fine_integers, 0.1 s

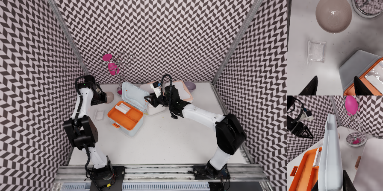R 393 60 238, 48 83 -29, 77 -56 -31, 24. L 401 374 183, 32 -2 -95, 18 -98 8, 60. Camera -109 62 878, 63 2 -78, 0 -100 -3
39297,5965,23814,-19262,-7159,-11749,2379,40075,37390,18251,30419,2885,4907,5971

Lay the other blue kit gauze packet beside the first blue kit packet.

39284,5979,23828,-19249,-7157,-11739,1772,37915,31956,20591,29818,8056,4658,6362
